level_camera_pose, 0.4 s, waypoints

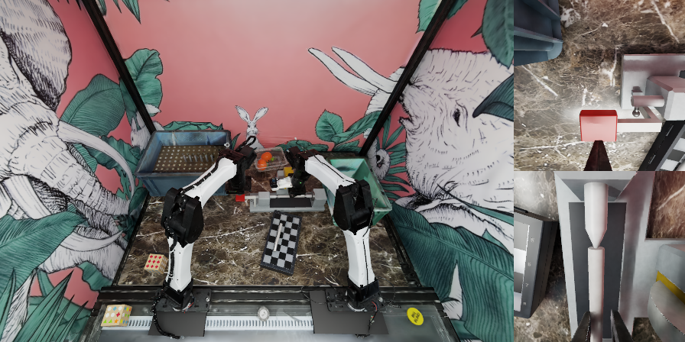R 160 794 522, -12 99 -1, -1 1 100, 17. L -71 742 495, -1 99 13, 100 1 1, 0. Camera 879, 0 77 64, 100 0 0
R540699381488599499499501600017 L482686374499599513600501501000

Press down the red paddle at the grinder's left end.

R540699380488599498498502600000 L482688374499599513600500501000
